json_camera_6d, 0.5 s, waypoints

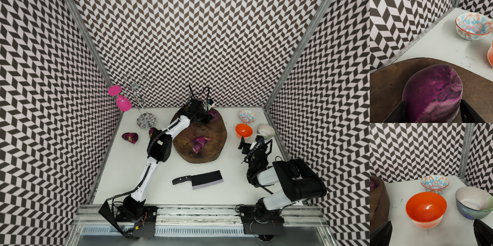R 381 95 865, 21 -70 68, 98 16 -13, 94. L 165 -57 1012, 69 -7 72, 59 63 -51, 62. Camera 882, -2 -62 -78
{"right": {"position": [0.381, 0.095, 0.865], "rotation": [0.018, -0.693, -0.721, 0.978, 0.164, -0.133], "gripper": 0.094}, "left": {"position": [0.165, -0.057, 1.012], "rotation": [0.420, -0.772, -0.477, 0.588, 0.632, -0.505], "gripper": 0.062}}

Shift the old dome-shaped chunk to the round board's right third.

{"right": {"position": [0.381, 0.095, 0.865], "rotation": [0.018, -0.693, -0.721, 0.978, 0.164, -0.133], "gripper": 0.094}, "left": {"position": [0.145, -0.042, 1.003], "rotation": [0.433, -0.800, -0.415, 0.616, 0.599, -0.512], "gripper": 0.062}}
